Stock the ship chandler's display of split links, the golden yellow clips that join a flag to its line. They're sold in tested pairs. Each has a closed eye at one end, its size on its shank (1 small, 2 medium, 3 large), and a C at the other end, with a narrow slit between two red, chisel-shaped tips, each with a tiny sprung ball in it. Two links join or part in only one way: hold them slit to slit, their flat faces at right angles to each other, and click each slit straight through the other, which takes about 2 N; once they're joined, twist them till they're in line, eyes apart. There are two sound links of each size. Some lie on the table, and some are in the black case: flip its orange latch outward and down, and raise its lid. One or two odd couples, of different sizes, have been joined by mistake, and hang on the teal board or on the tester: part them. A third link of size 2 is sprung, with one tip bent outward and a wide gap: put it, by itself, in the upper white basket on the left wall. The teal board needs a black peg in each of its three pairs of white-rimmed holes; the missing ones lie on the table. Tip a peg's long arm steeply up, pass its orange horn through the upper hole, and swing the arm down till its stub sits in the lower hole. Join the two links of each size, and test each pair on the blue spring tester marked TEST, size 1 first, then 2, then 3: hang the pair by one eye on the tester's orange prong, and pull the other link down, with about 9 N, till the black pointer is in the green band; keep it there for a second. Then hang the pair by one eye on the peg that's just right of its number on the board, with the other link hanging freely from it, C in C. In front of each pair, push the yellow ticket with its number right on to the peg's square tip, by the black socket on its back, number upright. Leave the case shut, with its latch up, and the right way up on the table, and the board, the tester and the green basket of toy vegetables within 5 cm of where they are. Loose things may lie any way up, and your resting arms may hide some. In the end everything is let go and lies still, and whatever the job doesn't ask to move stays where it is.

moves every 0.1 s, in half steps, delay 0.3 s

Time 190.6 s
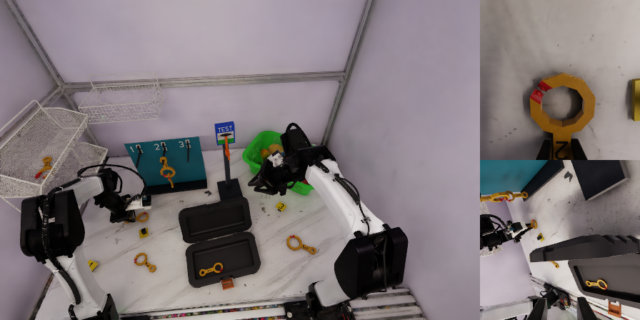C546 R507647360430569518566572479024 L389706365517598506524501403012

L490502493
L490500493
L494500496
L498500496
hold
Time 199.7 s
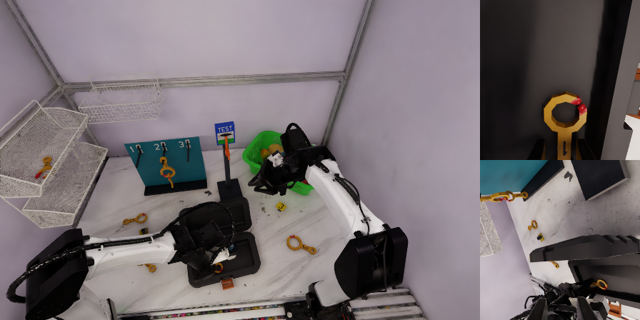C546 R507647360430569518566572479024 L471703316518598507528501404022

hold
L500500498500500500478
L500500498500500500478
L498500498498500500491
L498500498498500500491
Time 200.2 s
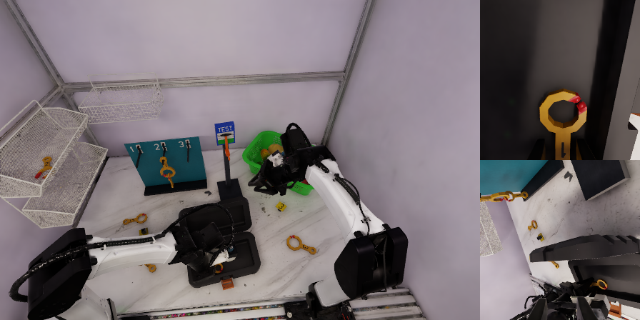C546 R507647360430569518566572479024 L470704315517598506528501404016

L498500498498500500491
L498470500
L496438504500498500491
L493414518500506498491
L492396536502514494491
L477404545501528492491
L457422541498538496491
L435450506498546500491
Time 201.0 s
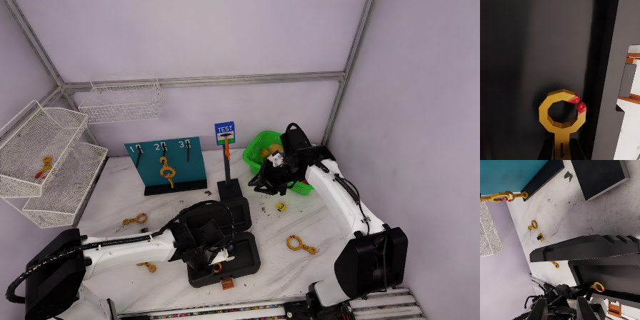C546 R507647360430569518566572479024 L469699316516599504526500403010

L425464477498550502491
L438472464500544500490
L433484456498542502490
L429492453498540502490
L431494457498536502490
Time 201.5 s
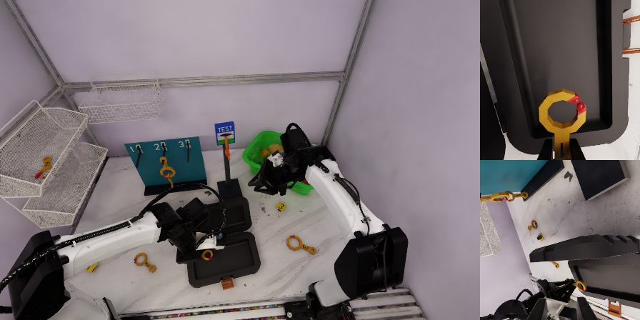C546 R507647360430569518566572479024 L460689321518598500506499400010

L429492455498538502490
L427494453498540502490
L433496458498536502490
L438516472500538500490
L447536488502540498490
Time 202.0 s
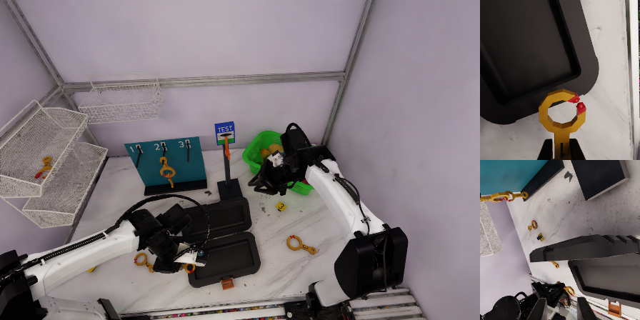C546 R507647360430569518566572479024 L448689314516599495483498401010

L462534496502530498490
L481534509504526494490
L499530520509520491490
L501536522509514491490
L503536518507512492490
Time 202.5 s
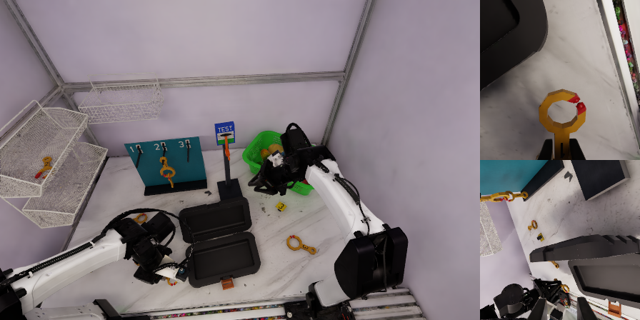C546 R507647360430569518566572479024 L436695309512599490465495407010

L505528518507508492490
L507520516504506494490
L505516512502502494490
L505514508
L502514504
